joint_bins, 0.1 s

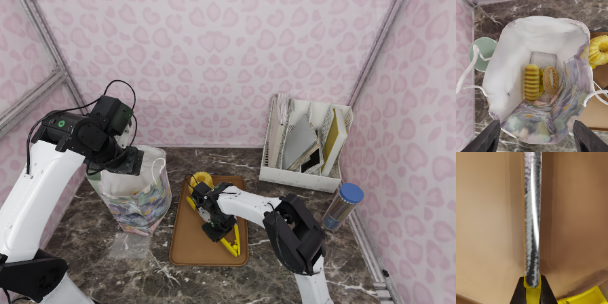R joints 45 118 86 -59 0 3, 270 -32 27, -1 -1 -100, 67 -74 0, 14. L joints -20 96 124 -94 -15 -13, 329 234 329, 45 10 -88, -2 -99 -13, 76. Camera -91 -45 810, 71 -1 -71, 0 -100 2

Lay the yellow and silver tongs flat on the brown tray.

128 127 129 126 128 128 111 139 116 110 136 128 124 101
